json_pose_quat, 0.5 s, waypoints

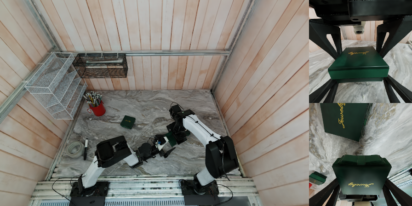R 259 -181 103, 1 15 -99, -87 -48 -8, 84. L 244 -152 70, 49 -86 -10, -87 -48 -10, 93. Camera -116 -65 913, 63 0 -78, -1 -100 -1
{"right": {"position": [0.259, -0.181, 0.103], "rotation": [0.066, -0.860, 0.504, 0.034], "gripper": 0.084}, "left": {"position": [0.244, -0.152, 0.070], "rotation": [0.308, 0.622, -0.403, 0.597], "gripper": 0.093}}

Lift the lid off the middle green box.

{"right": {"gripper": 0.081}, "left": {"position": [0.245, -0.152, 0.070], "rotation": [0.308, 0.622, -0.400, 0.598], "gripper": 0.082}}
